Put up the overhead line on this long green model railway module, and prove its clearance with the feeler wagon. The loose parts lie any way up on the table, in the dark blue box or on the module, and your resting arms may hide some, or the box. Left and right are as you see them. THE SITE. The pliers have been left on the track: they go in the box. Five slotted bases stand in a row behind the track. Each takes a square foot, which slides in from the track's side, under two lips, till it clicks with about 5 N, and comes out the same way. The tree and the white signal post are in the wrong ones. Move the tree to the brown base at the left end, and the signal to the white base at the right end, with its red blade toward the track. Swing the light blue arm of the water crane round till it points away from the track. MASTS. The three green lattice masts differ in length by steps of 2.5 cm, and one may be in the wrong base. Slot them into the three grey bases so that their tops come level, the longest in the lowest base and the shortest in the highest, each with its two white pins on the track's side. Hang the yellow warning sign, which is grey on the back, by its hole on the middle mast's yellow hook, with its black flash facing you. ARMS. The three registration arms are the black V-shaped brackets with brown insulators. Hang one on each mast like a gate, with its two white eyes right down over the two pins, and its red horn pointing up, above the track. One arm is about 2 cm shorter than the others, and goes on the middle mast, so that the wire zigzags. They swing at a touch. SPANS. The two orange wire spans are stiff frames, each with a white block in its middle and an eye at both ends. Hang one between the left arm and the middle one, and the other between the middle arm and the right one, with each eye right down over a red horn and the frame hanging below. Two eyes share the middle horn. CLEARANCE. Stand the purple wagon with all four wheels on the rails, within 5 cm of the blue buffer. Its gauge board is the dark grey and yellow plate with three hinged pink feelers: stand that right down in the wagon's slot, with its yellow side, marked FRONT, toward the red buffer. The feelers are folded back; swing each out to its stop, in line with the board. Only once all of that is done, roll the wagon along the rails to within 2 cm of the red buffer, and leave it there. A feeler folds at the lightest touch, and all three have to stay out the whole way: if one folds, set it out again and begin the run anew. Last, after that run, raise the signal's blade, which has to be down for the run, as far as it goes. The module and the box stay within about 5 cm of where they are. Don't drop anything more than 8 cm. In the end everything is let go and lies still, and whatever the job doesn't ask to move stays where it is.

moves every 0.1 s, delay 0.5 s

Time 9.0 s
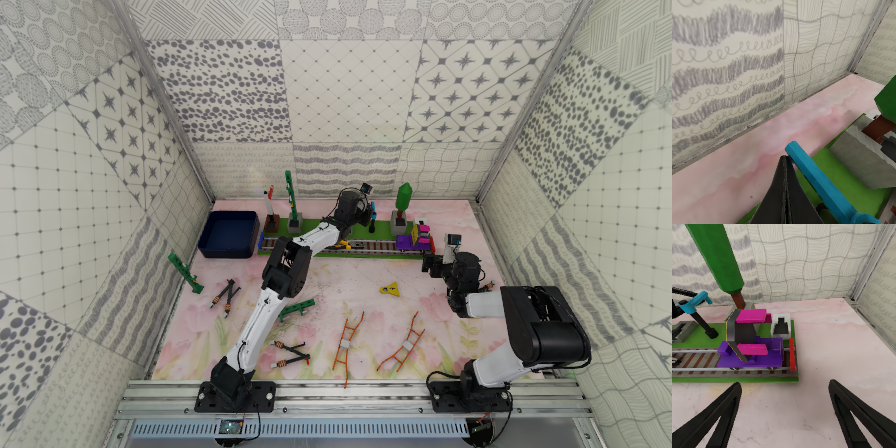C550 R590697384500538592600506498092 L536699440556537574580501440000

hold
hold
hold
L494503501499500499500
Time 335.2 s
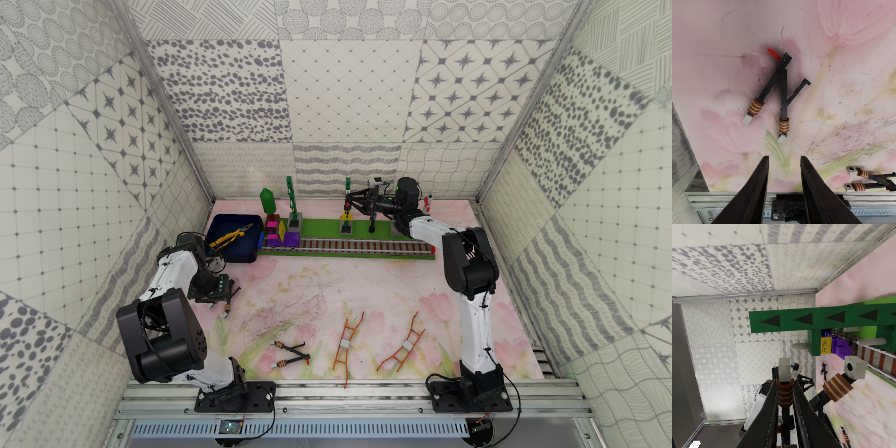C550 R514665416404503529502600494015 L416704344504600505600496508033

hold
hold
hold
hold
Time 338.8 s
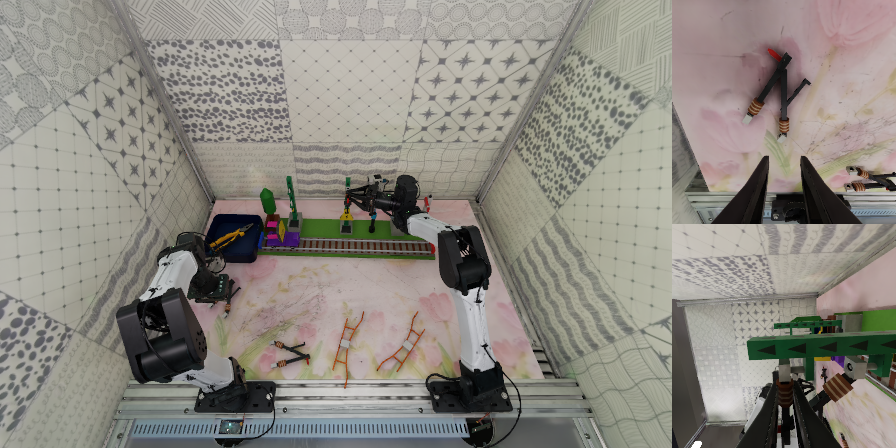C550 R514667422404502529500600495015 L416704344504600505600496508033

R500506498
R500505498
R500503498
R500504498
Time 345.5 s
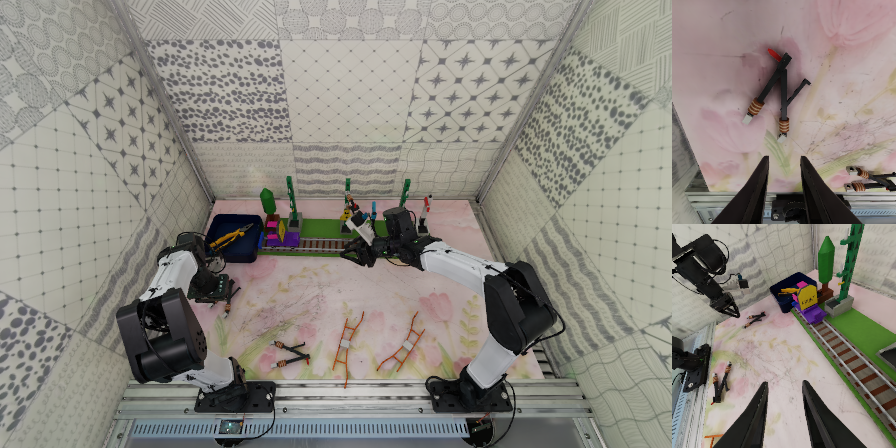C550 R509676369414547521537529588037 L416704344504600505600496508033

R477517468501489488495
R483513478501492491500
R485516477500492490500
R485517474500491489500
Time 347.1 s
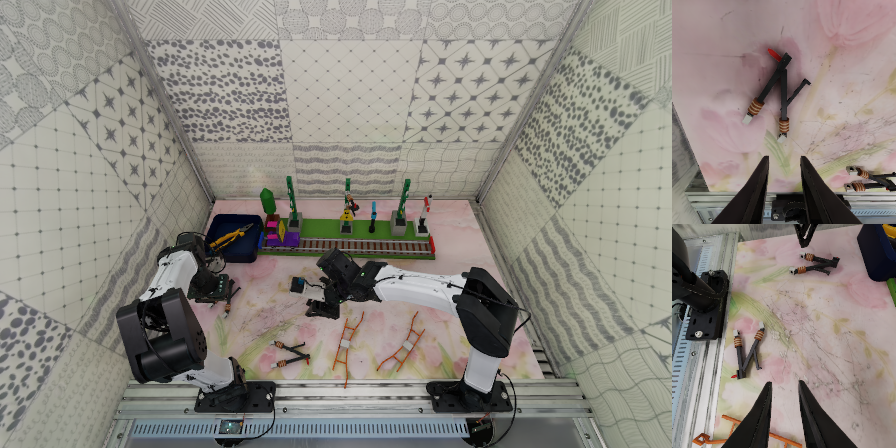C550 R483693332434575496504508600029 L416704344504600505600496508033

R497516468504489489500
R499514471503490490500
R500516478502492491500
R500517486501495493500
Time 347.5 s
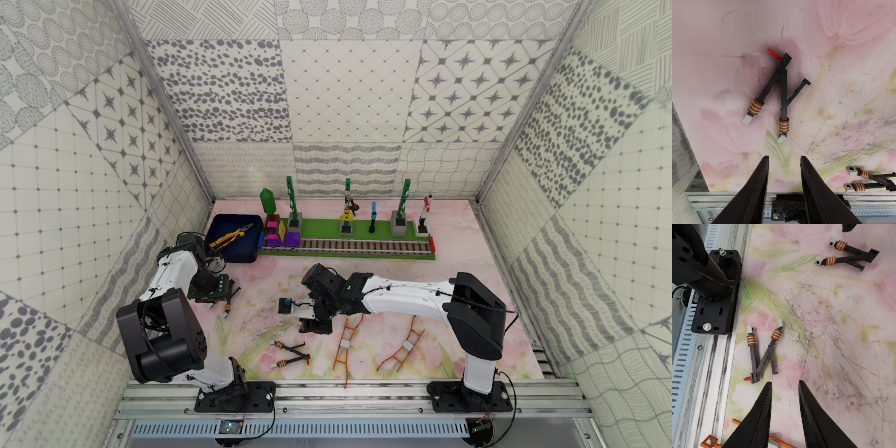C550 R479697323440580493495505600029 L416704344504600505600496508033

R499517488501496494500
R500516489501496494500
R498512488501496496500
R498509490500496497500
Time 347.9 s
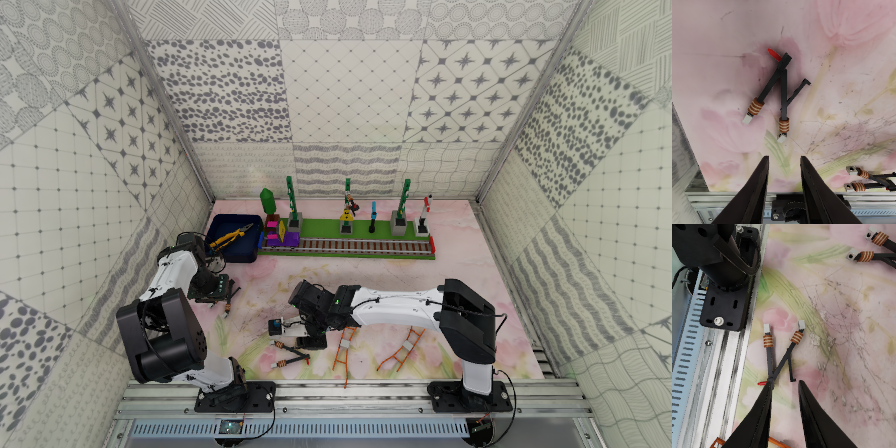C550 R476701312448585492485501599029 L416704344504600505600496508033

R498508492500497497500
R497507493500497497500
R496508493500497498500
R497507493500497498500
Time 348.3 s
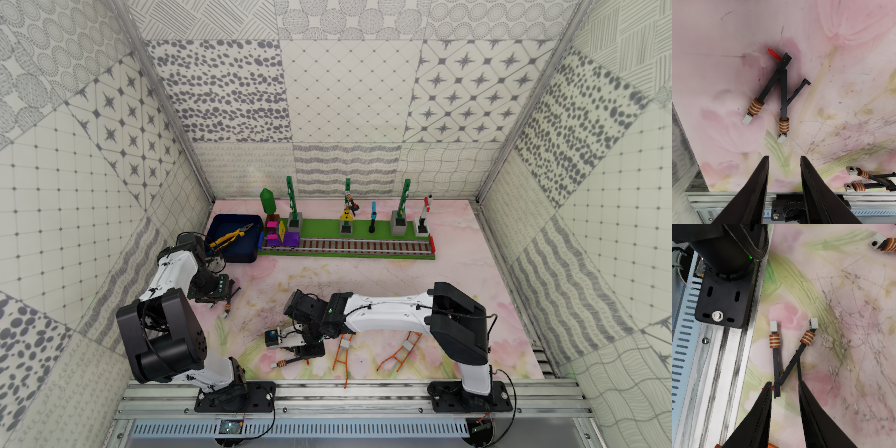C550 R475706309452587492482500598029 L416704344504600505600496508033

R499505495499497498500
R500503496499497498500
R500502497
R501502497
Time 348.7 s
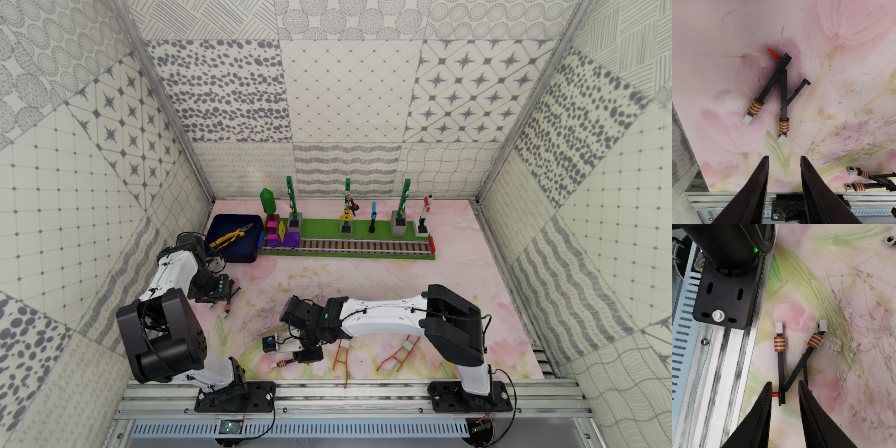C550 R474708307454588492481499598029 L416704344504600505600496508033

R502503497
R503503496
R503502496
R503501497
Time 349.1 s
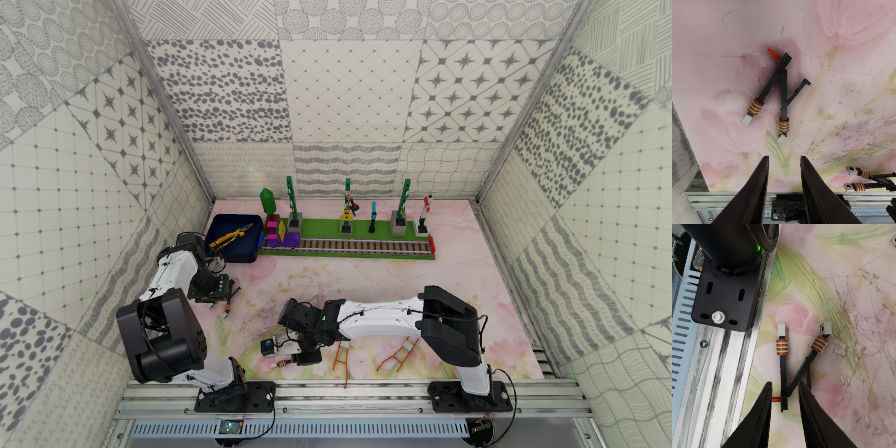C550 R473709306455589492480499598029 L416704344504600505600496508033

R501501497
R501500498
hold
hold
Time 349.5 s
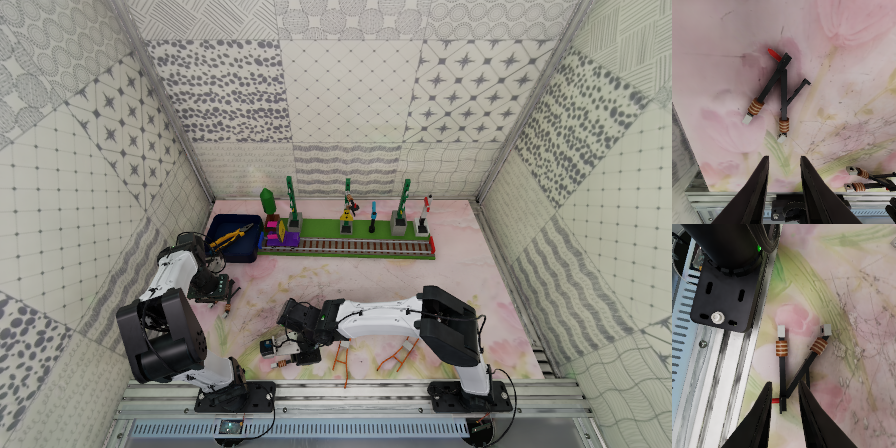C550 R473709307455589492479498598029 L416704344504600505600496508033

hold
hold
hold
R497506501501500501500
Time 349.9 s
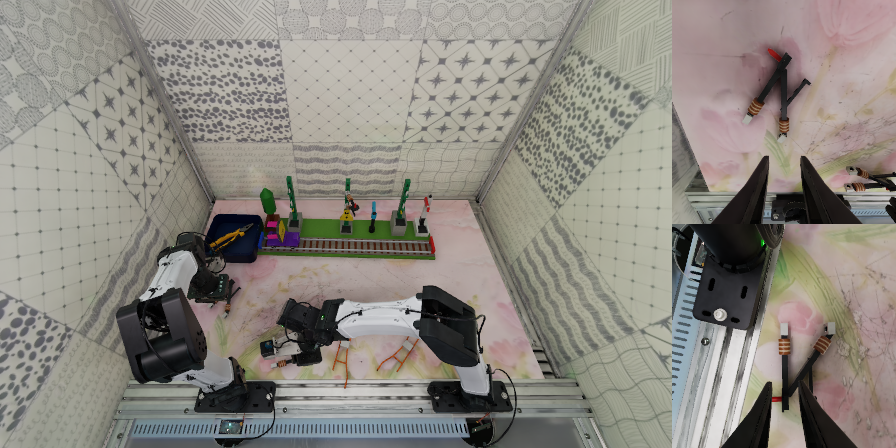C550 R474709306456589491478499597029 L416704344504600505600496508033

R495513502501500502500
R492518501
R492520501
R495516500
R495513499
R495510498
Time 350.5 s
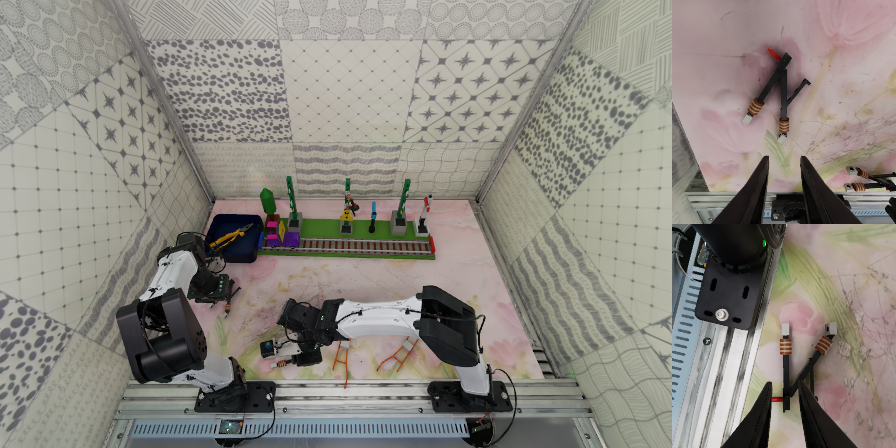C550 R474709306456589490477500597029 L416704344504600505600496508033

R495510498
R495511498
R495511499
R496508500
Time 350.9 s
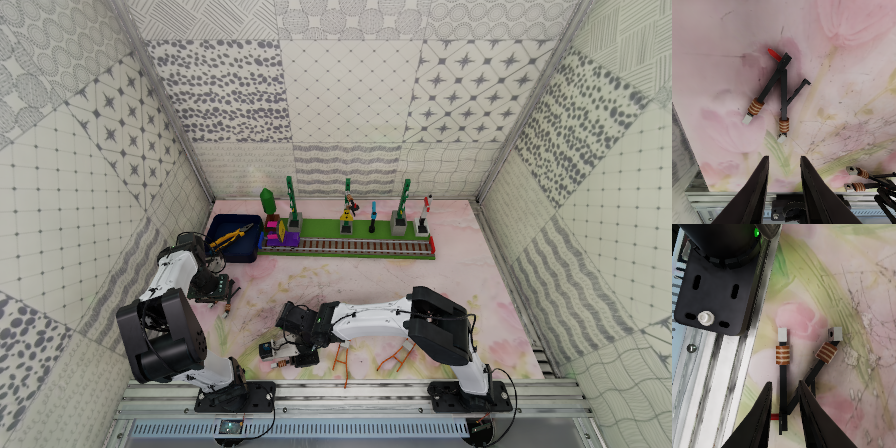C550 R472714306456589490477500597029 L416704344504600505600496508033

R495506500
R495506500
R496505500
R497504500
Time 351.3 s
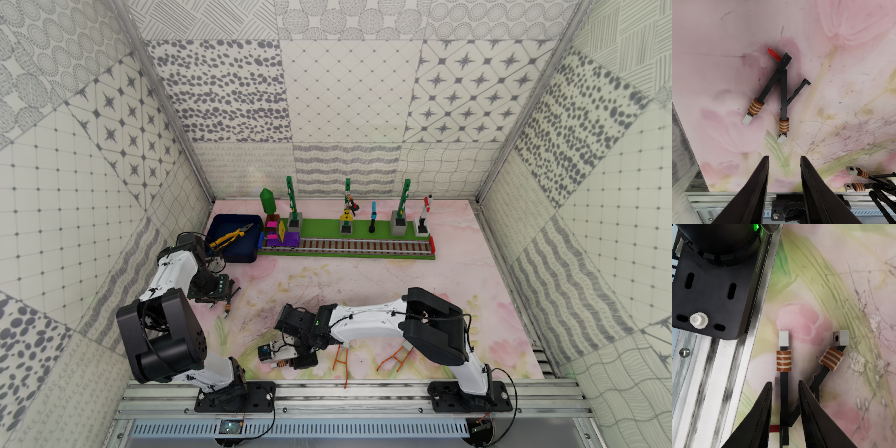C550 R471717306456589490477500597029 L416704344504600505600496508033

R497502501
R497502501
R497502501
R498502501
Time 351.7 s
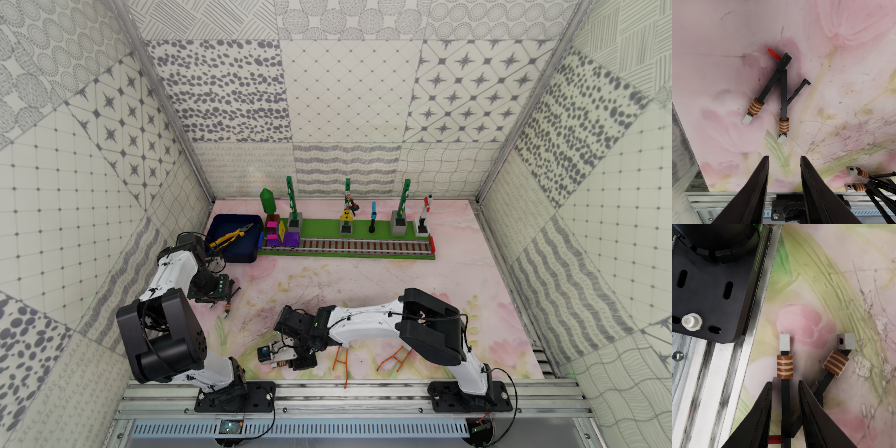C550 R470718305456589490476500597029 L416704344504600505600496508033

R499502501
hold
R501501501
R502502501
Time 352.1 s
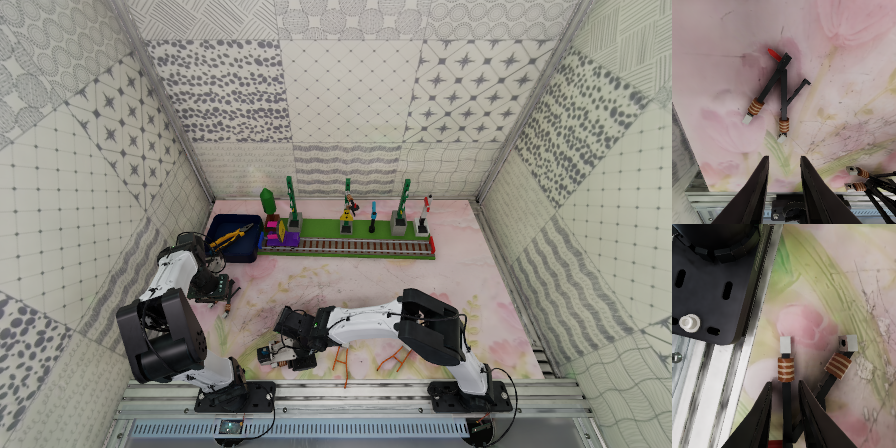C550 R470719305455589490476499597029 L416704344504600505600496508033

R502502500
R502502500
R502502500
R502502500
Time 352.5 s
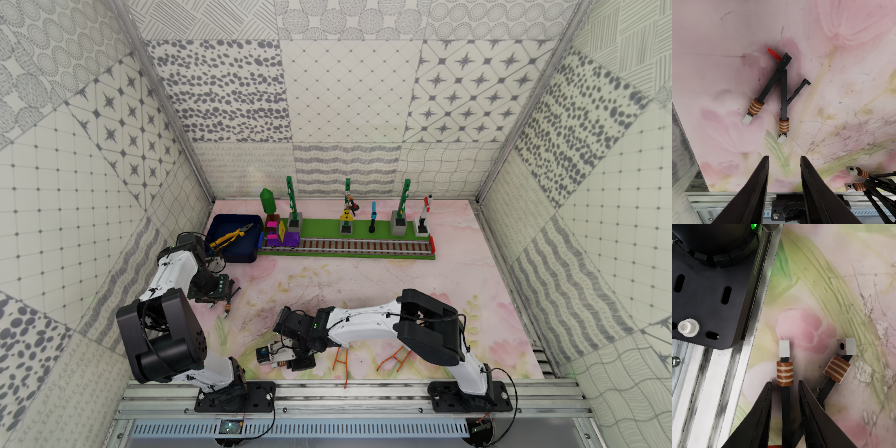C550 R469719305454588490476499597029 L416704344504600505600496508033

R502502500500500500472
R502501500500500500472
R501501500500500500487
R501500500500500500487
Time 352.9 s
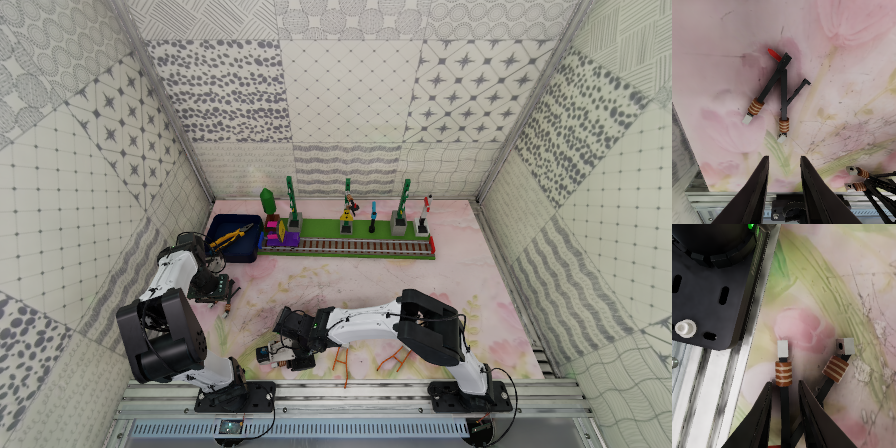C550 R469719305454588491477498597029 L416704344504600505600496508033

R501500500500500500487
hold
hold
hold
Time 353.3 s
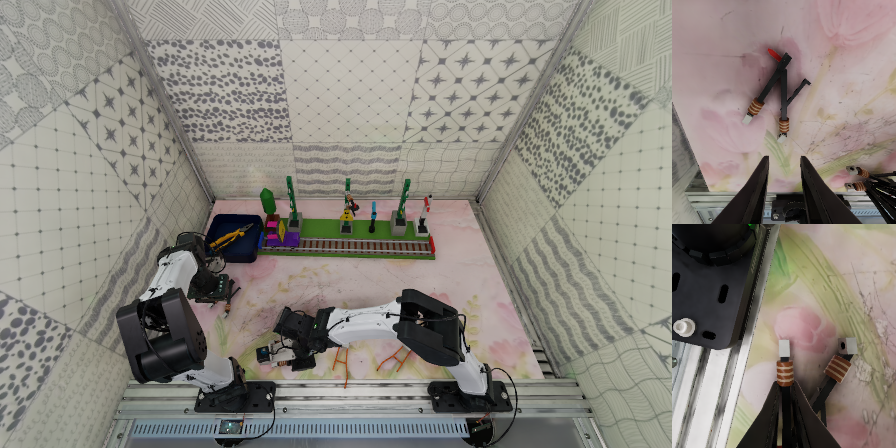C550 R469719305454588491477498597015 L416704344504600505600496508033

hold
R501500500500500500514
R501500500500500499514
R501500500500500499512
R499498500
R499498500
R499498500
R504488503
R509479506
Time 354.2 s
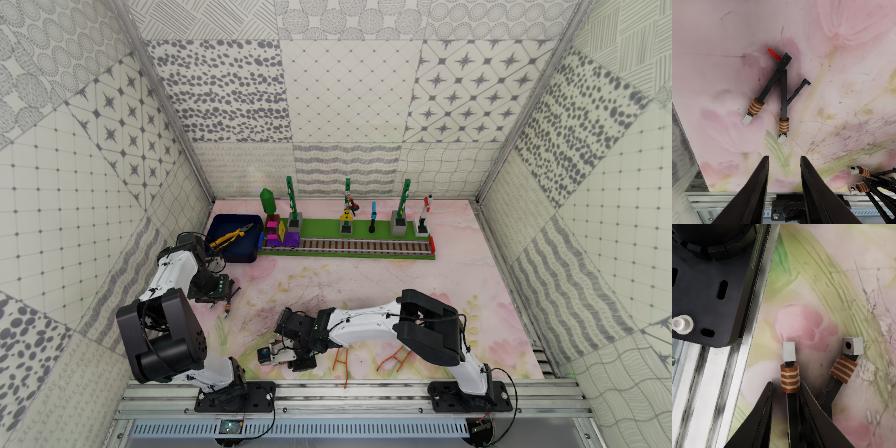C550 R469720305454588491477498597027 L416704344504600505600496508033

R513470507
R515461506
R509463506501500504500
R505472506501500504500
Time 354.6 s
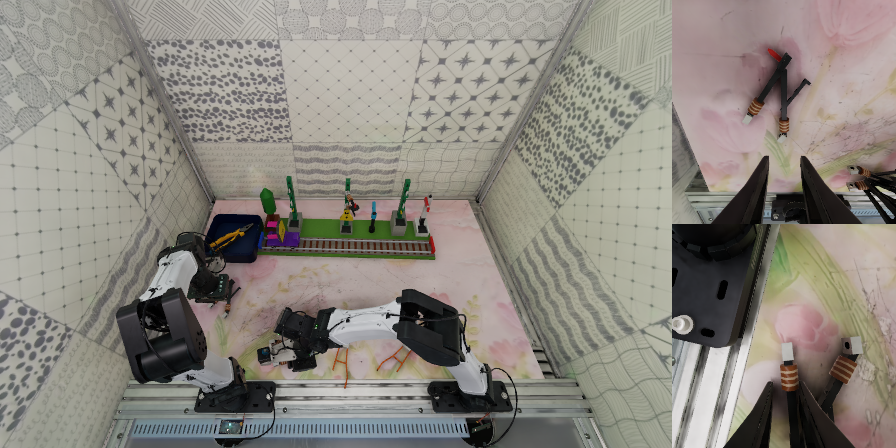C550 R469720305454588491477498597027 L416704344504600505600496508033

R503484503500500503500
R503492502
R502492502
R502492503
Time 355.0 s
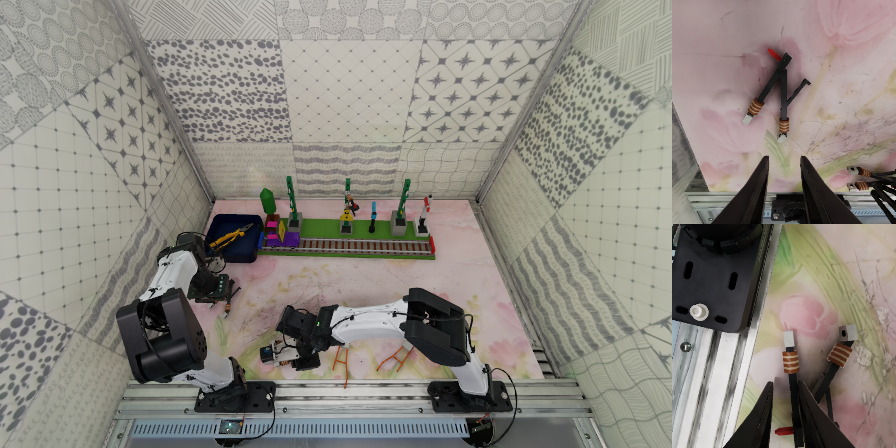C550 R473715305457590490477500597027 L416704344504600505600496508033

R501491503
R499491502
R498492500
R498495498
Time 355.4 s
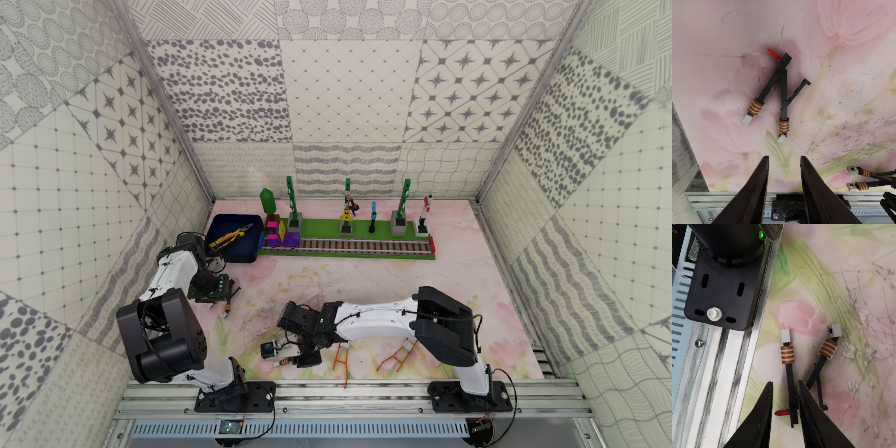C550 R473712306456589491478499597027 L416704344504600505600496508033

R498498498
hold
hold
hold
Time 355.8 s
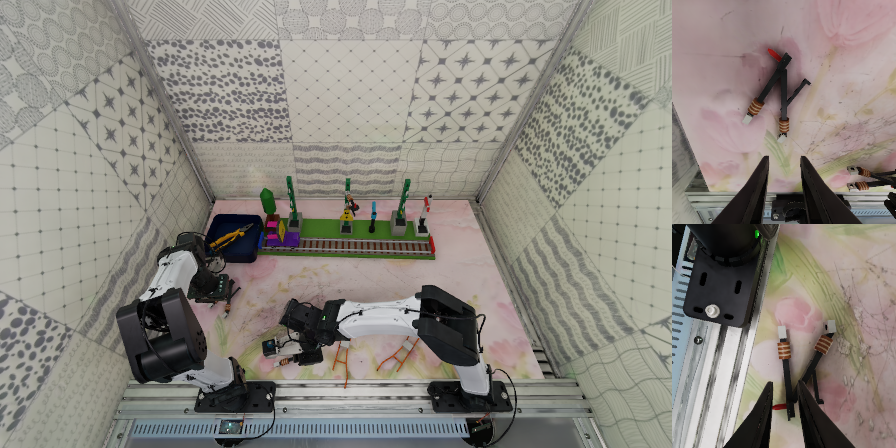C550 R474711307455589491478499598027 L416704344504600505600496508033

hold
R498502500499498505518
R497503500497496510518
R496503501496495514510
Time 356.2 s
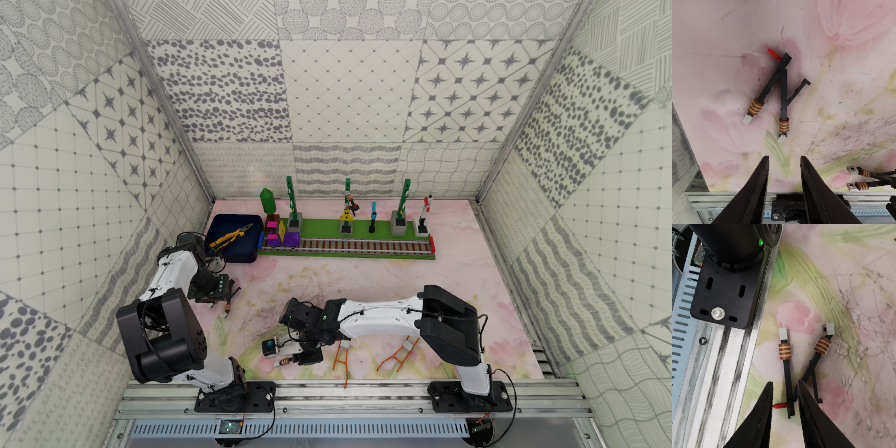C550 R474710307455589491478499597027 L416704344504600505600496508033

R492499504496495517500
R486494504496494520500
R484492502497493522500
R480496498498494517500
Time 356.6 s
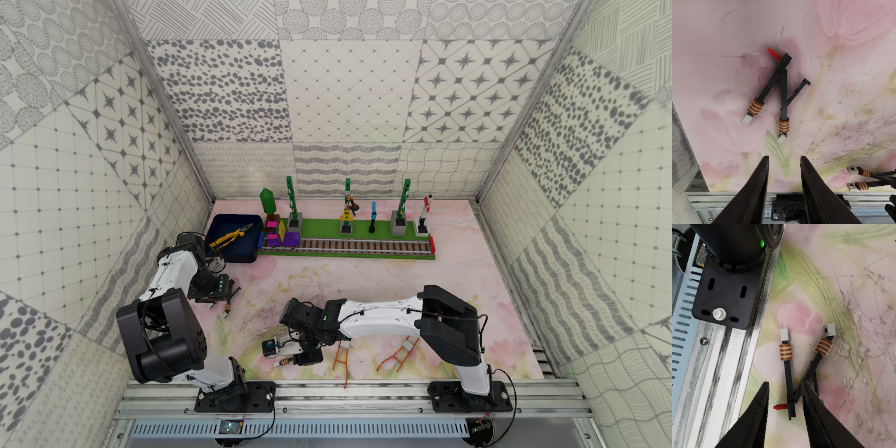C550 R474710306454588490477499597035 L416704344504600505600496508033

R478499495499496513500
R480498496500497509500
R483507496500498505500
R486514495
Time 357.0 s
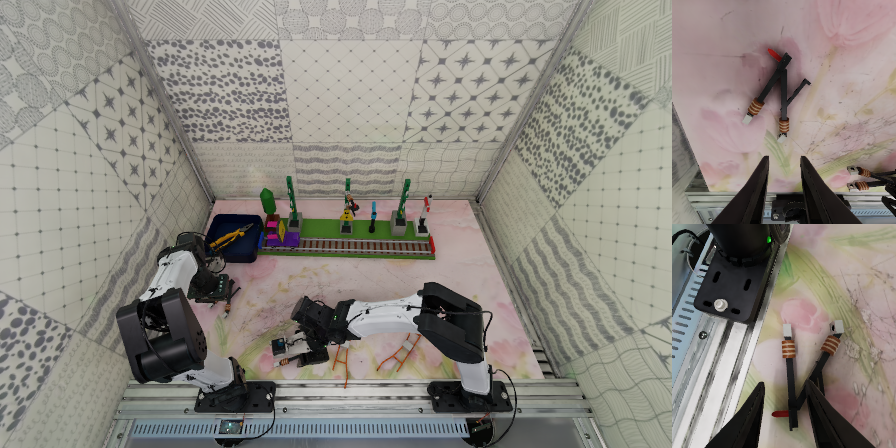C550 R475714307445581483473502596044 L416704344504600505600496508033

R488517495
R487515495
R486512496
R486510497
